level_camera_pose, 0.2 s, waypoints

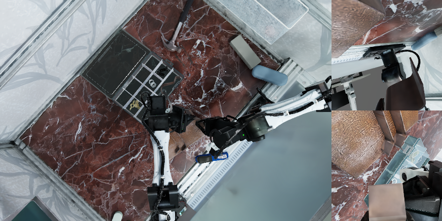R 139 978 17, -64 75 17, -77 -63 -12, 29. L 108 1013 43, 80 58 12, 10 -33 94, 2. Camera 1157, 0 100 7, 100 0 0
R535745254436575517423437488029 L527753261580558512510467594002

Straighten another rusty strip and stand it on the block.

R536745254439579491422438490000 L528751263581557513528443577000
